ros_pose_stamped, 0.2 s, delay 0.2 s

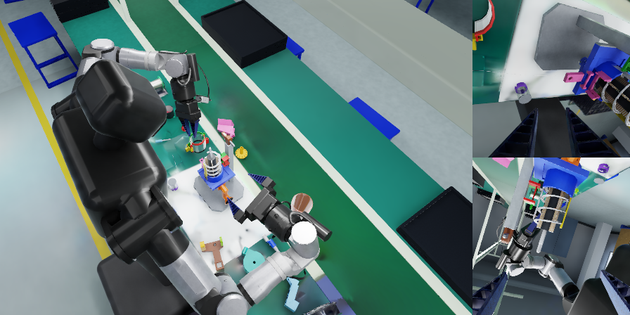R 290 -160 316, -9 94 -33, -92 -20 -33, 103. L 289 186 221, -13 -47 -87, 33 -85 41, 33. Camera 26 -536 1228, 29 45 -84, 83 -55 0
right_pose: {position: {x: 0.2896, y: -0.1604, z: 0.3157}, orientation: {x: -0.691, y: 0.433, z: 0.351, w: 0.460}}
right_gripper: {position: 0.1027}
left_pose: {position: {x: 0.2891, y: 0.1858, z: 0.2206}, orientation: {x: 0.957, y: 0.148, z: -0.103, w: 0.228}}
left_gripper: {position: 0.0327}

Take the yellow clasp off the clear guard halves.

right_pose: {position: {x: 0.2852, y: -0.2232, z: 0.3255}, orientation: {x: -0.707, y: 0.410, z: 0.286, w: 0.500}}
right_gripper: {position: 0.1029}
left_pose: {position: {x: 0.2797, y: 0.2067, z: 0.1849}, orientation: {x: 0.978, y: 0.126, z: -0.048, w: 0.157}}
left_gripper: {position: 0.0319}
